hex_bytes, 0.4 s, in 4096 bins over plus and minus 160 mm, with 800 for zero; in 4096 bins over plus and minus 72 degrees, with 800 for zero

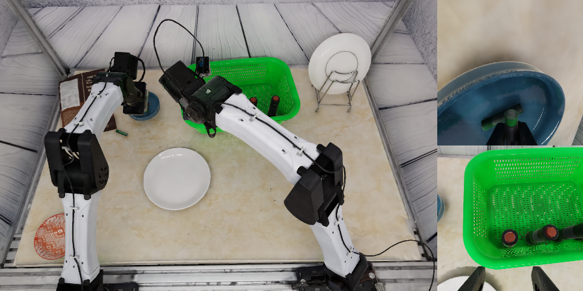R -39 601 466, 2 75 66, 100 -2 -1, 44. L -266 757 591, 4 90 44, 6 -44 90, 10. Camera 800, -1 87 49, 100 1 0

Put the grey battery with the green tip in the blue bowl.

8008008008008008007DA8007F38047FF7FC7FEC00
